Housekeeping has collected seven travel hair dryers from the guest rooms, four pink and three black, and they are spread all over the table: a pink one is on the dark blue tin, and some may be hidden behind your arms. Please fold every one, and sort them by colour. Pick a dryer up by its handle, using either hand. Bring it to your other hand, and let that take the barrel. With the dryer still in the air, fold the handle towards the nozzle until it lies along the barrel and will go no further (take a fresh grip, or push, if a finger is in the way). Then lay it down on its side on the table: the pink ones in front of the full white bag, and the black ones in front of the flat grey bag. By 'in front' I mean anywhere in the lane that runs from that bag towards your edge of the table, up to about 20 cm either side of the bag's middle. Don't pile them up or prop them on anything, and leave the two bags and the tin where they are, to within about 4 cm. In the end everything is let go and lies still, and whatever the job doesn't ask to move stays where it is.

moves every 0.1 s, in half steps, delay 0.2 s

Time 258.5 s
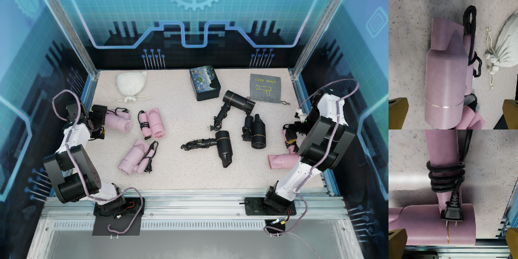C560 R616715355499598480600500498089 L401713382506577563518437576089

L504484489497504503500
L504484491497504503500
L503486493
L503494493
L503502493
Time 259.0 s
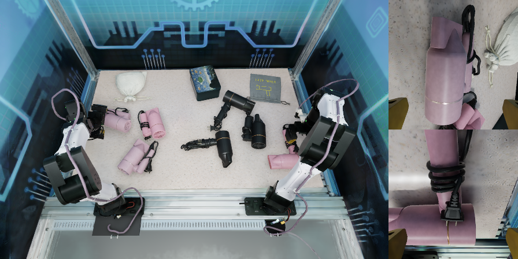C560 R616715355499598480600500498089 L401711382506578563520438576089

L502506494
L501504498
hold
hold
hold
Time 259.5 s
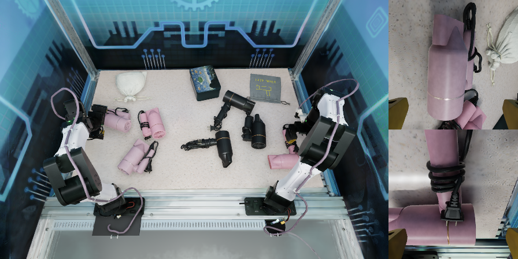C560 R616715355499598480600500498089 L401711381506579561520439577089

R498526514503498499500
R496552526503496499500
R496560531503496499500
R499566530505496498500
R505558526508498497500
R504554521509500495500
R505544519508500497500
R504538517508500497500
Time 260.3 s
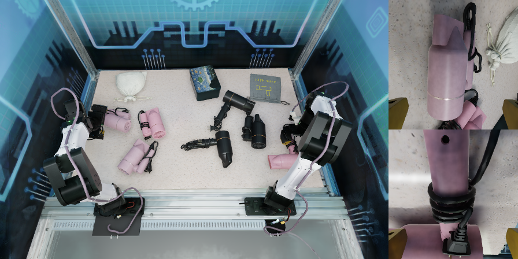C560 R614726358499598479600501501089 L401711381506579561520439577089

R506534513506500496500
R504532510505502498500
R503530508
R503524508
R502524505
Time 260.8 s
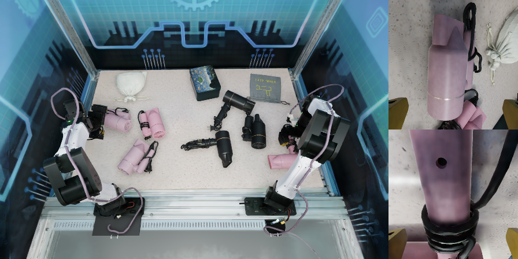C560 R614731359500598480600501502089 L401711381506579561520439577089

R502524505
R503526503
R503520503
R503516503
R503512503
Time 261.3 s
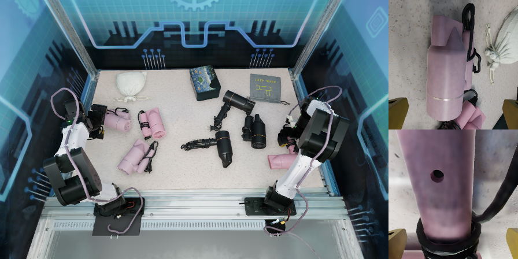C560 R615733359500598480600500501089 L401711381506579562520439576089

R501510503
R502510501
R502510501
R502508501
R503504503
